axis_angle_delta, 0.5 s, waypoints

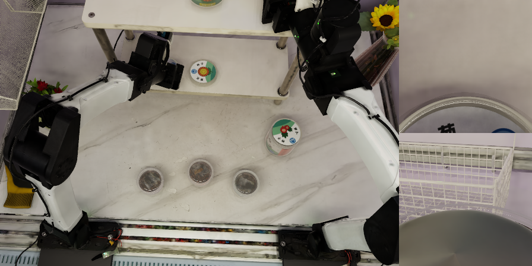R 477 -159 382, 96 29 -1, 29 -96 0, 82. L 460 112 81, 61 -18 -77, -29 -96 -1, 82. Camera -41 -5 868, 36 1 -93, 4 -100 0

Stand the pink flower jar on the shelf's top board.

right position: 0.0 0.0 0.0; rotation: 0.28 -0.96 0.02 0.1; gripper: 9.3
left position: 0.0 0.0 -0.1; rotation: -0.22 0.88 -0.42 0.3; gripper: 9.3
